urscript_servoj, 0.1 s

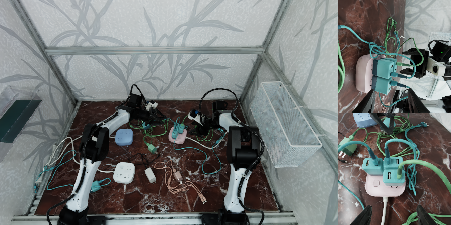R joints -2 120 85 -37 -47 -65, 452 -202 91, 24 72 -65, 94 -33 -2, 64. L joints -20 145 120 -24 61 -44, 496 -37 110, -1 -93 -37, 0 -37 93, 46. Camera -113 -64 902, 64 -1 -77, -1 -100 0
servoj([-0.0319, 2.0875, 1.4875, -0.6516, -0.8192, -1.1327]) # right
rq_move(80) # right
servoj([-0.3482, 2.5389, 2.0887, -0.4205, 1.0636, -0.7729]) # left
rq_move(132) # left

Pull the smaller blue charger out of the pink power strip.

servoj([-0.0356, 2.0769, 1.4899, -0.6739, -0.8578, -1.1470]) # right
rq_move(78) # right
servoj([-0.3601, 2.5744, 2.0843, -0.3792, 1.0915, -0.7846]) # left
rq_move(131) # left
